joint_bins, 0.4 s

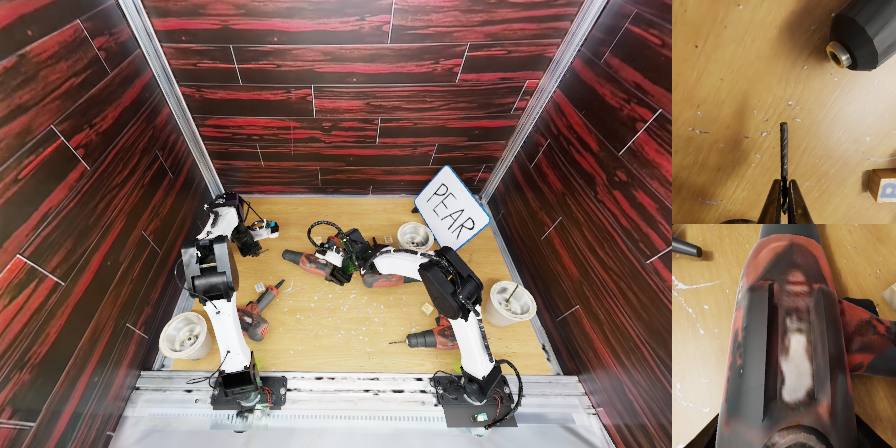R joints 40 124 82 -10 -18 -23, 365 83 28, 23 61 -76, 94 -34 1, 68. L joints 10 123 99 -63 11 70, 420 351 57, 7 -15 -99, -87 -50 2, 4. Camera -134 62 897, 63 0 -78, 0 -100 -1

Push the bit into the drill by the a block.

129 118 114 125 119 123 74 126 114 113 125 130 136 0
